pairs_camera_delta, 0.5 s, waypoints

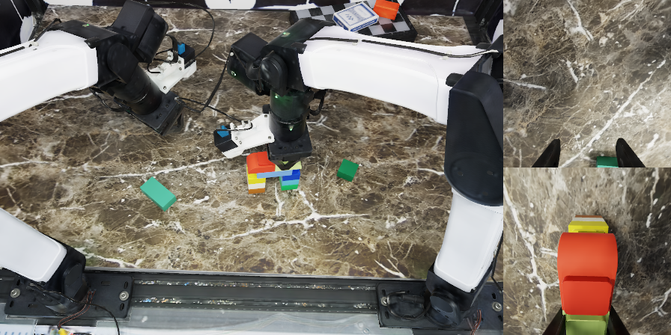R 56 -18 703, 1 52 85, -12 -85 52, 30. L -156 -90 732, 19 25 95, 80 52 -30, 49. Camera 689, 0 -52 -86

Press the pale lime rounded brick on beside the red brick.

R: position x=+6 y=-5 z=-17 rotation rx=-1.2 ry=+0.8 rz=-0.5 grip=+19 | L: position x=+0 y=+0 z=+0 grip=+1
